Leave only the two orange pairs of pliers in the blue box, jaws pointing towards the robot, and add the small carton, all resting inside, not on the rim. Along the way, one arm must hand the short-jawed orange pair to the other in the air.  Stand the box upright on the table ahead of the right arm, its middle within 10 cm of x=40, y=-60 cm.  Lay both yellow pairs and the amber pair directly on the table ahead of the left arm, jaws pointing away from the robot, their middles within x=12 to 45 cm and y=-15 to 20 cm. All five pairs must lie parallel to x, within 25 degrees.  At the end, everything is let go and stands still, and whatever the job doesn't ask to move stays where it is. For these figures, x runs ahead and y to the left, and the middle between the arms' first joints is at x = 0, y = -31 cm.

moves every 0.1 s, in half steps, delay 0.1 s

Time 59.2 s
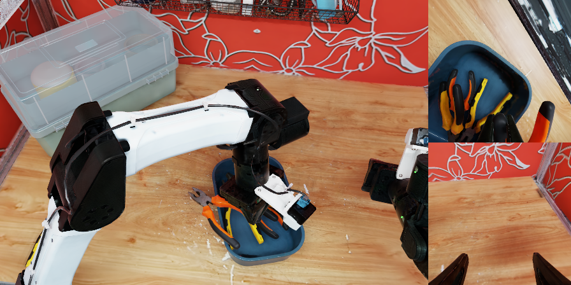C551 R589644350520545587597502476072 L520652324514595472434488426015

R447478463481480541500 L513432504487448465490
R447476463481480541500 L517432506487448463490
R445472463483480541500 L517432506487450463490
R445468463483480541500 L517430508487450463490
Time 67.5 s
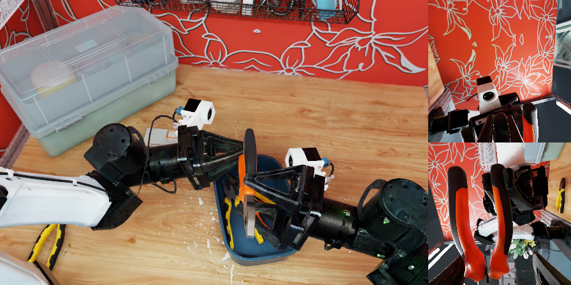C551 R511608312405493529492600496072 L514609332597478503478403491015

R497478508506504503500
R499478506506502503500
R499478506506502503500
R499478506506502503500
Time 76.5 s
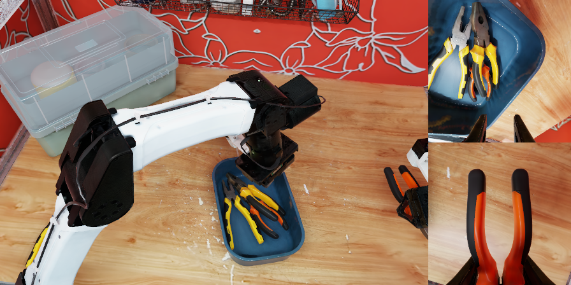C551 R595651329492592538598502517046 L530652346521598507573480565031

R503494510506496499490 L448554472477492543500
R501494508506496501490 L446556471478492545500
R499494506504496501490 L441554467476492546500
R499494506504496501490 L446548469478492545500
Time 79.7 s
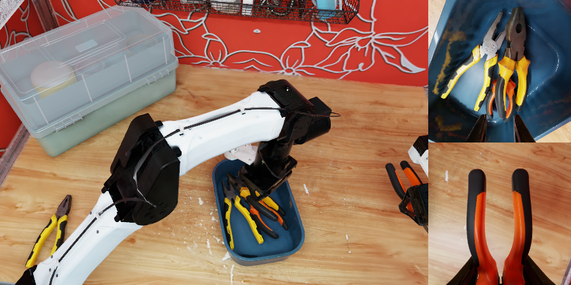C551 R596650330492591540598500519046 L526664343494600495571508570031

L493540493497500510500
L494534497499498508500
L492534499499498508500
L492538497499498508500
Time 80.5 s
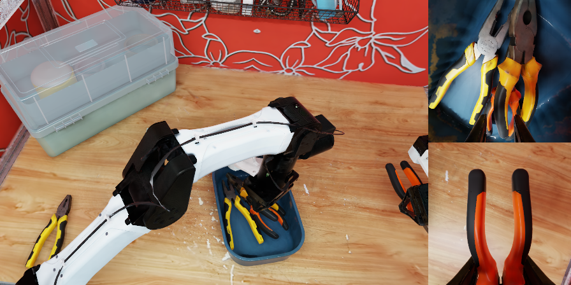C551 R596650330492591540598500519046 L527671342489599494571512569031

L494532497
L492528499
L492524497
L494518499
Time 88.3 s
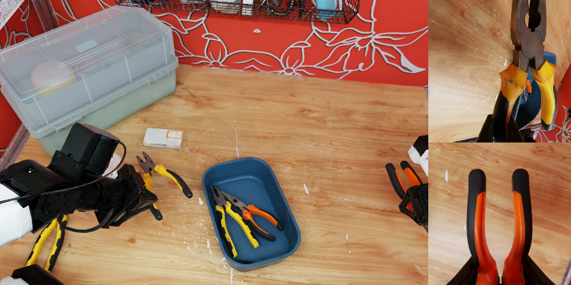C551 R596650330492591540598500519046 L470653334553578533570438536016

L453490476506550503490
L473484477508544499490
L473480481508544499490
L468482484510544501490
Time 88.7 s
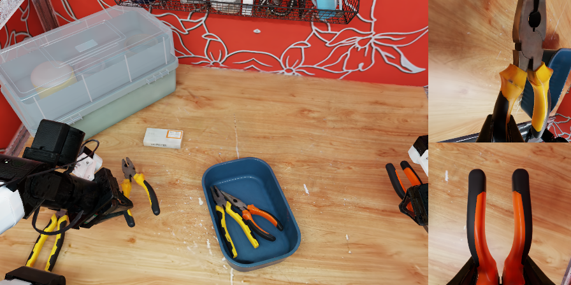C551 R596650330492591540598500519046 L458656332551583524577444530016

L450490488506542503490
L466488490510536501490
L468490488508538501490
L462492489508540503490
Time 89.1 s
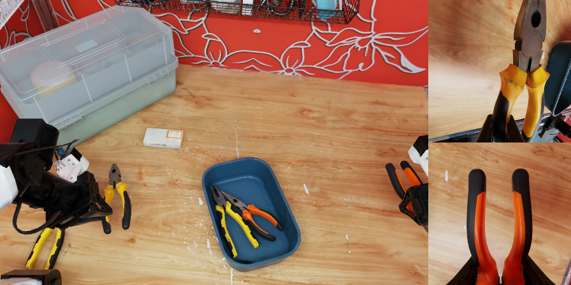C551 R596650330492591540598500519046 L448659330547587515584451523016

L442498491507538507490
L459496495508532503490
L461504491507536507490
L455512492506540511490
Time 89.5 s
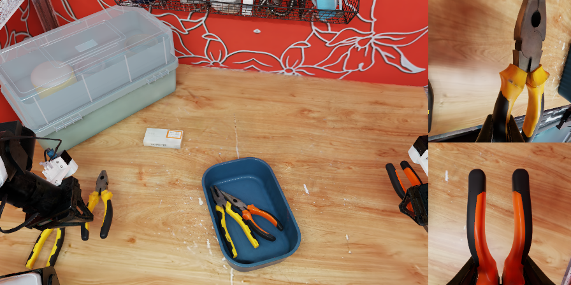C551 R596650330492591540598500519046 L438662328542590508589457514016

L457512495503534510490
L471530498505528505490
L490538501508524497490
L499540504509518493490
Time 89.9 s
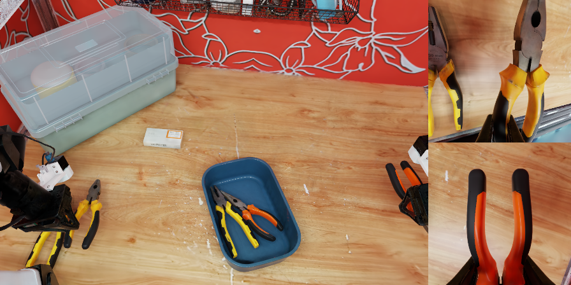C551 R596650330492591540598500519046 L430667326535594500594465502016

L510542503509514491490
L519534506509510491490
L523528509511508489490
L523520509509506489490
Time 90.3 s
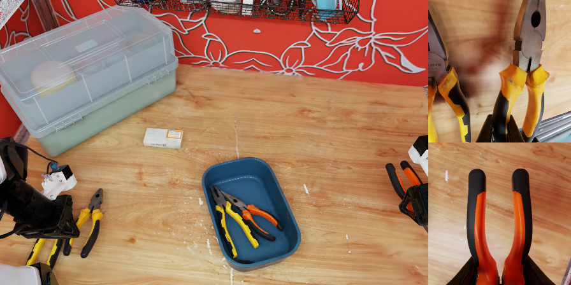C551 R596650330492591540598500519046 L429674325534594499594466498016

L525514509507506489490
L527512507507504489490
L527512505504502487490
L526512501504500487490
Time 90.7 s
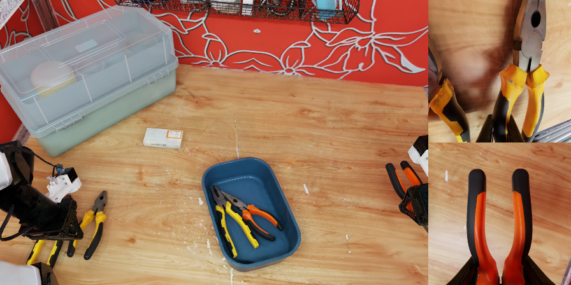C551 R596650330492591540598500519046 L430678326534594500594466494016

L529512502502500488490
L529508502504500487490
L527504503502500488490
L526502501502500486490
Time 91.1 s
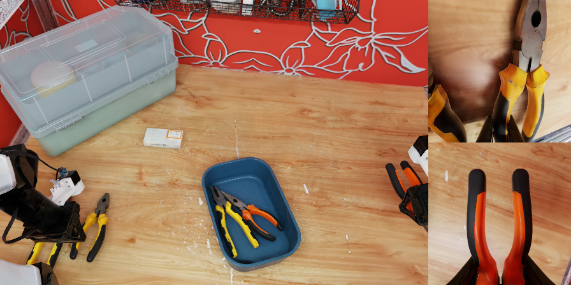C551 R596650330492591540598500519046 L430680326533594499594467494016

L524502501502500486490
L524502501502500486490
L524502501502500486490
L524502501502500486490
L524502501502500486490
L524502501502500486490
L514502498502500486515
L502502498502500486515
L496480499504506487513
L496454497504512487500
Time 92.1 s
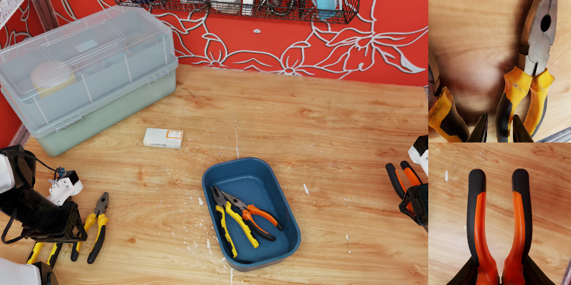C551 R596650330492591540598500519046 L429680326534594500594466494029

L510432501507520489500
L524418501507524489500
L550430496507534489500
L571444491505544489500
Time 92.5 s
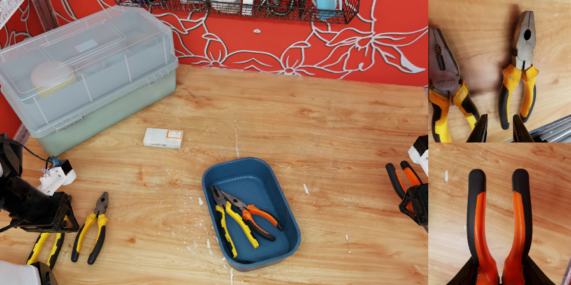C551 R596650330492591540598500519046 L427672329534594502593467486030

L591458490505548489500
L598460495507546489500
L576468498507532489500
L575468502506526487500
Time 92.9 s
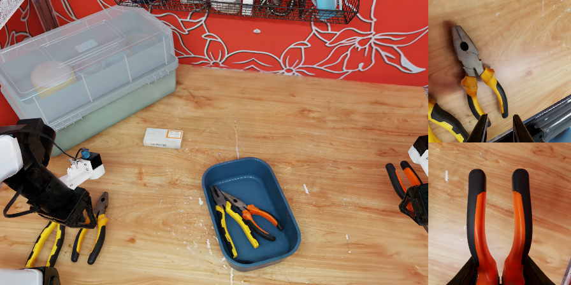C551 R596650330492591540598500519046 L439667329533594496586469459030

L581468504506526487500
L581468506506526487500
L586468509509528489500
L588470513509528489500
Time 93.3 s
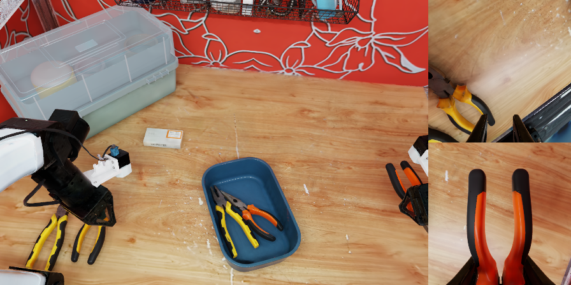C551 R596650330492591540598500519046 L449664329532595494577470443030

L580474510505524489500
L582476512505526489500
L584476511507528491500
L578478510507526491500
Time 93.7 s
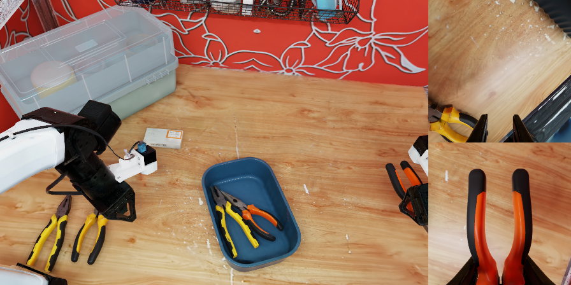C551 R596650330492591540598500519046 L460661331532595492566472430030

L582478510507530491500
L584480511507532493500
L574484511505528493500
L582486508507534493500
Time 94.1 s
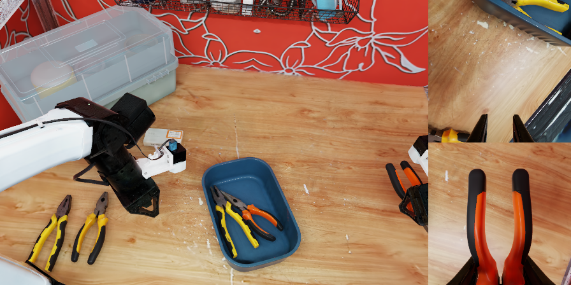C551 R596650330492591540598500519046 L472659333530595491553475419030

L582488508509538493500
L568488507507532493500
L573492507509538493500
L577494506509540495500
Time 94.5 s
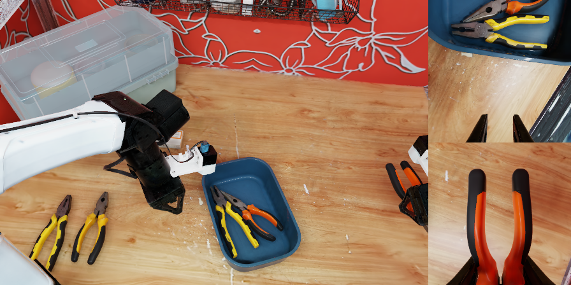C551 R596650330492591540598500519046 L483658334529595490538479410030

L565496506505534495500
L573498501507538493500
L577500502507542495500
L565498502505534493500
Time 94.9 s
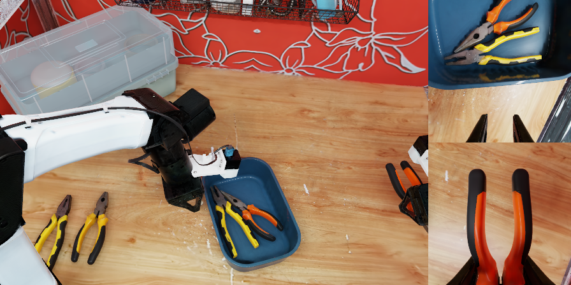C551 R596650330492591540598500519046 L493659336526596490522484404030

L575500500505540495500
L574500498505544495500
L563498500503536496500
L566502494504540498500
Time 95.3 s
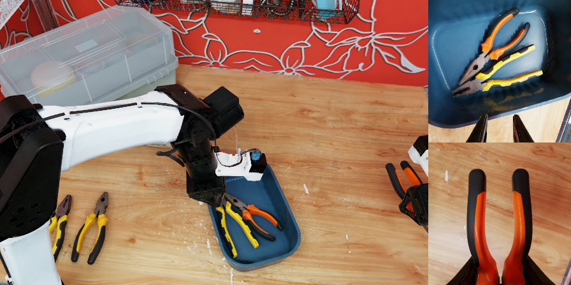C551 R596650330492591540598500519046 L504659339525596491504490401030

L567504491504544499500
L558502495502536498500
L557506491502536498500
L551504487500536500500
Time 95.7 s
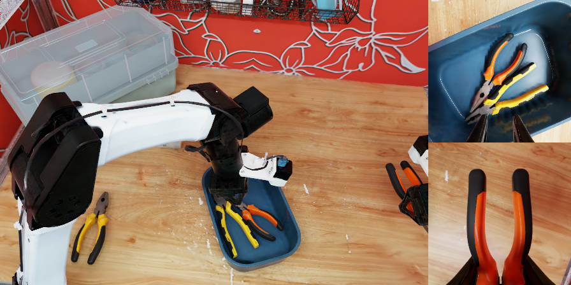C551 R596650330492591540598500519046 L514660340523597491486495401030

L558502493502536500500
L541504489500528498500
L528506482496524501500
L524504485496522501500
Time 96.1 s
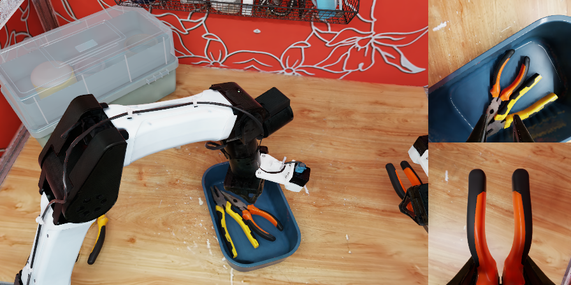C551 R596650330492591540598500519046 L522661341522597492472499404030

L531502488496522501500
L528504486496520501500
L522506483494518501500
L520504481494516501500
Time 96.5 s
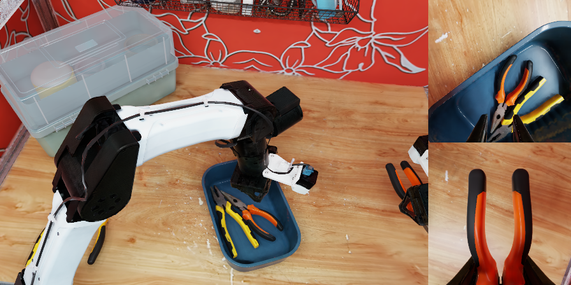C551 R596650330492591540598500519046 L526661343521597493465501406030

L520504483494516501500
L522504483494516501500
L518504482494514499500
L509506479492510499500
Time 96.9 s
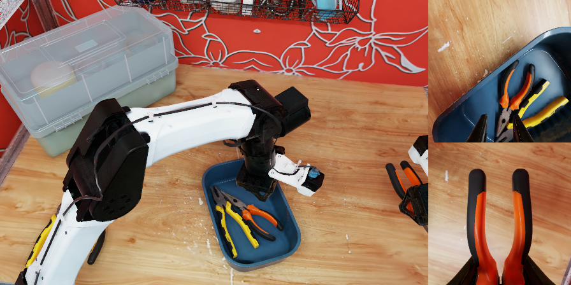C551 R596650330492591540598500519046 L529661343520598493459502409030

L505506479492508499500
L504504481492506499500
L504504481492504499500
L503504479490504499500
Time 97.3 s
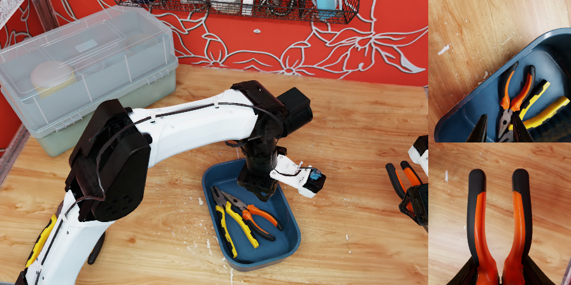C551 R596650330492591540598500519046 L529661343520598493458502409030

L504504481492504499500
L504504483492504499500
L504504487494502499500
L503502494
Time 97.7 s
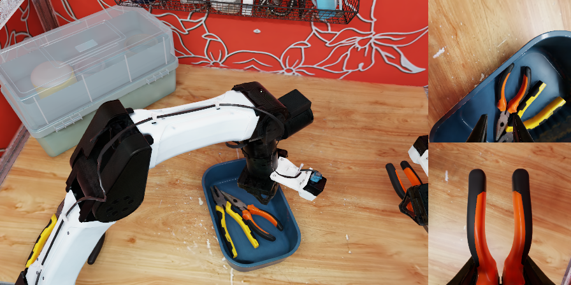C551 R596650330492591540598500519046 L529662341520598490456500410030

hold
hold
hold
L502498502
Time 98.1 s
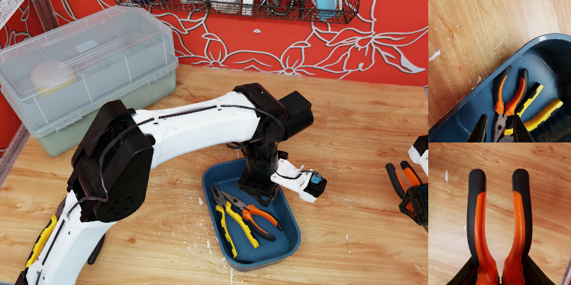C551 R596650330492591540598500519046 L530662340520597489456499410030

L500498502
hold
L502520500504498499492
L504540498508494499493
L504558498510494499500
L506558499512492496500
L511530511513492494500
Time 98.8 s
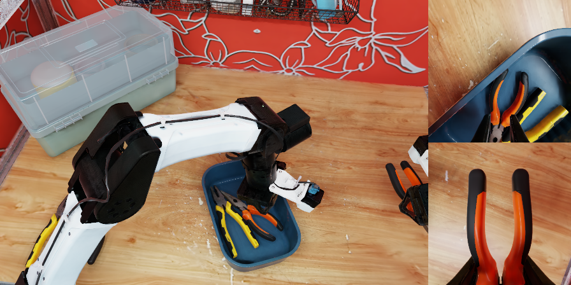C551 R596650330492591540598500519046 L529669338518598488456497410023

L512520517511494493500
L511516519511494493500
L504524514508496497500
L499520508506496499500
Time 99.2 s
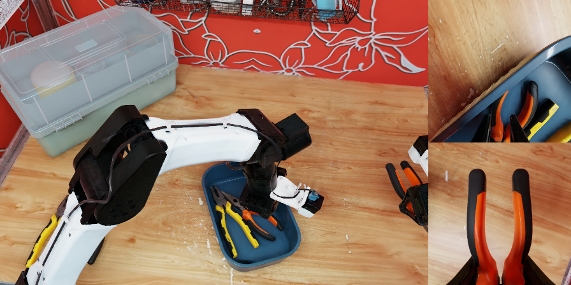C551 R596650330492591540598500519046 L531674339521597491457501410023

L499520510506496499500
L495526509504496501500
L493530507504496501500
L495532505504496501500
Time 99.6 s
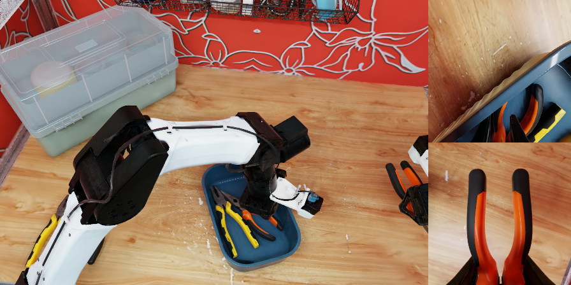C551 R596650330492591540598500519046 L531675339523597492457503410023

L495532505504496503500
L495528507504496503500
L495522509504496503500
L493518507
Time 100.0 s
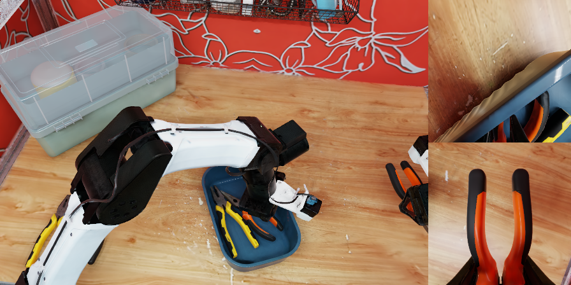C551 R596650330492591540598500519046 L531678339523597493457503410023

L493514505
L491514505
L491514505
L491514505
L492512503
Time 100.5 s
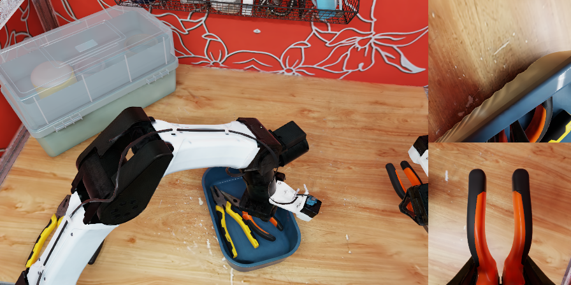C551 R596650330492591540598500519046 L531679340523597493458504410023

L496506502
hold
hold
hold
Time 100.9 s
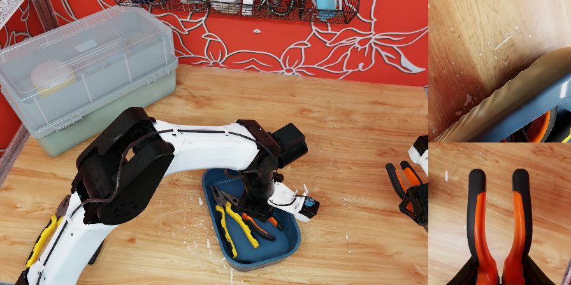C551 R596650330492591540598500519046 L531680340522598495459504409023

hold
hold
L500500498498500500477
L500500498498500500477
L500500498498500500487
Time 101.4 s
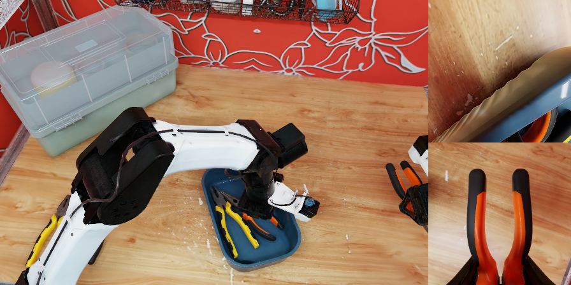C551 R596650330492591540598500519046 L531680340522598495459505409013

L498500498498500500488
L500500498498500500488
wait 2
L499482496493500505490
L498462496487500510490
L499434496485500510490
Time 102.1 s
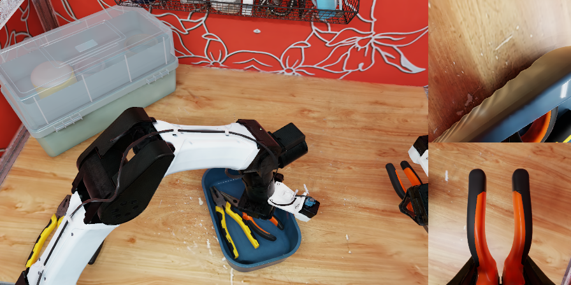C551 R596650330492591540598500519046 L531680340520598494459503409013

L499408492485502508490
L495388491487502506490
L493382491487502506490
L486418488487500506490
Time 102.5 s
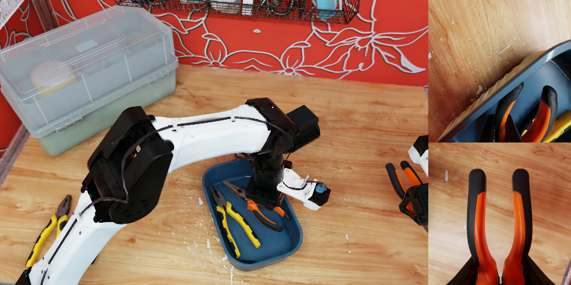C551 R596650330492591540598500519046 L533668341517598491458499409013

L480456486487500508490
L474488483487500508490
L480492488491502505490
L491486495494502501490
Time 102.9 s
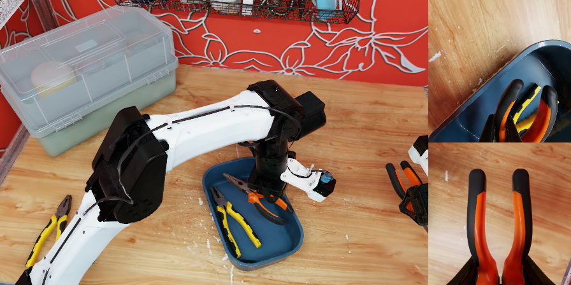C551 R596650330492591540598500519046 L532661340514598488459495409013

L496484497
L498486498
L502488500
L502492500
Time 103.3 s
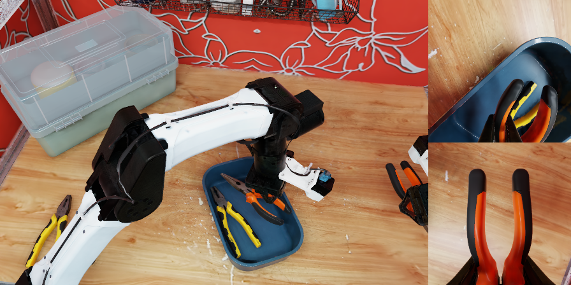C551 R596650330492591540598500519046 L531661340513598486459493409013

L502494500
L504496501
hold
hold
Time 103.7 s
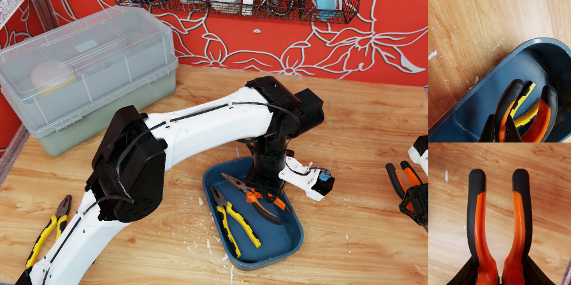C551 R596650330492591540598500519046 L531660340514598485458492410013

hold
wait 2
L492488503500482500490
L487474506500466500490
L483468508500454500490
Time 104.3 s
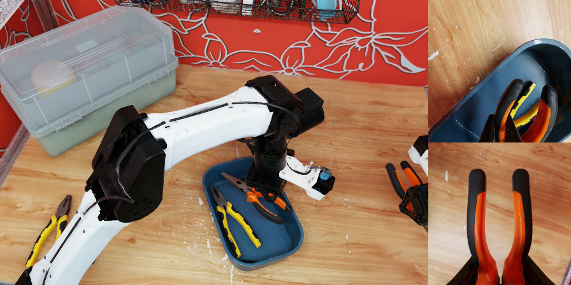C551 R596650330492591540598500519046 L531660340514598485460492409013

L481460509502448500490
L487456510504442498490
L491460509505440495490
L493468511506436497490
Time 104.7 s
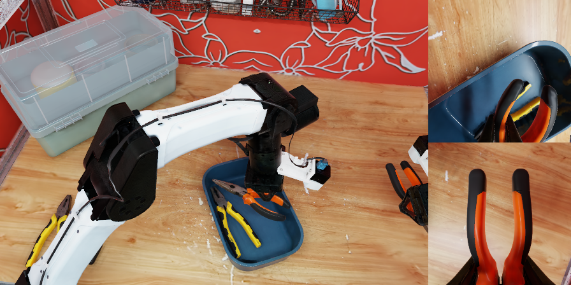C551 R596650330492591540598500519046 L529658340515598486482489402013

L493474511506436497490
L496474513506434497490
L494474513506434497490
L496470513508434497490
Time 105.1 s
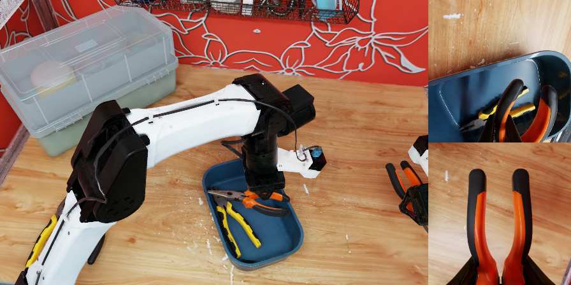C551 R596650330492591540598500519046 L527657340516598490511488401013

L496470513508434497490
L495472511508436497490
L495474511508436497490
L493476511508434497490
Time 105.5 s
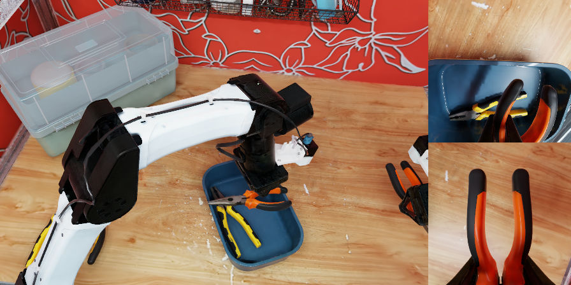C551 R596650330492591540598500519046 L526656342517598495540489409013

L495476511508434497490
L495476509508434497490
L495476511507436495490
L493476511510436497490
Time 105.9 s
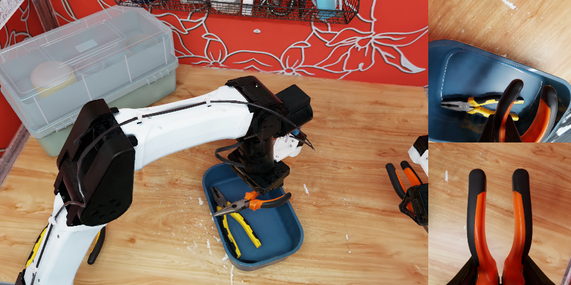C551 R596650330492591540598500519046 L525656342515599499565489425013

L491476511510436497490
L491478511512434498490
L491480509512434498490
L489480511512434498490
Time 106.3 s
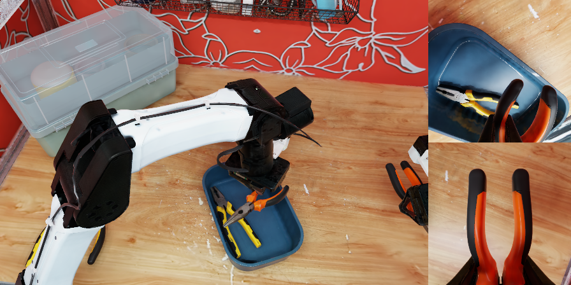C551 R596650330492591540598500519046 L524657343513599504584491446013

L489480511512434498490
L488480514512434500490
L485480512512434500490
L485484512512434502490
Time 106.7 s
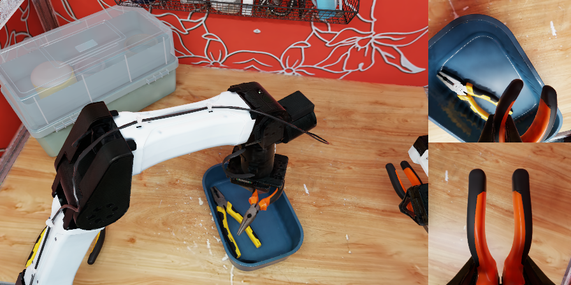C551 R596650330492591540598500519046 L523657343509599508596493473013

L485484512512436502490
L485488512512436502490
L488492514513436504490
L488498514511434505490
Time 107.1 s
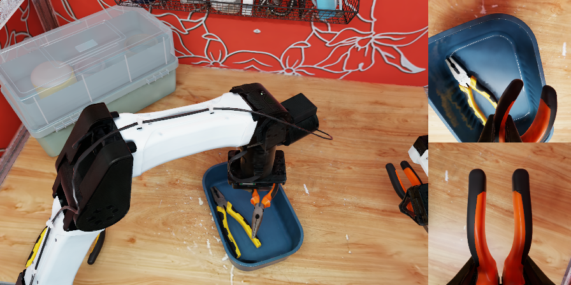C551 R596650330492591540598500519046 L522656344505599512600494501013

L488504514511434507490
L485514512509434509490
L485518510507434509490
L485528510509448509490
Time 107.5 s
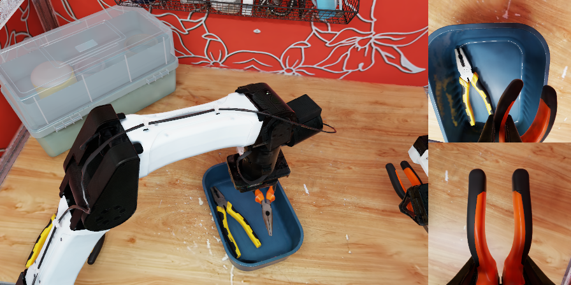C551 R596650330492591540598500519046 L521657345501599514595495530013

L485538510509460507490
L489558509509470507490
L493574511509474507490
L498576512509480507490
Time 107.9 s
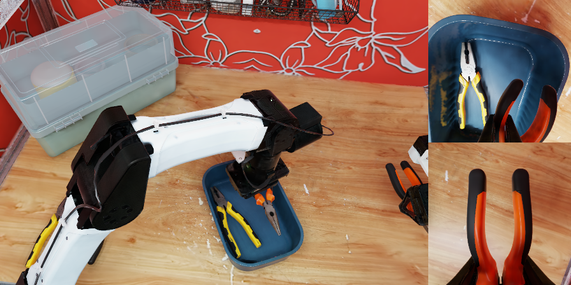C551 R596650330492591540598500519046 L521662345497599514588497548013

L502568512509484505490
L502554512511488505490
L502544512510490503490
L499534510511492505490
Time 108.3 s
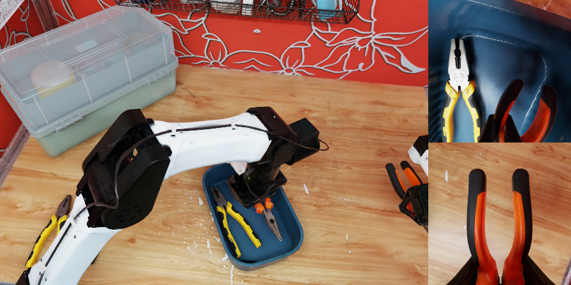C551 R596650330492591540598500519046 L521671346495599513585497553013

L495532507509494505490
L493530507509496507490
L493530505509496507490
L493532505507498507490
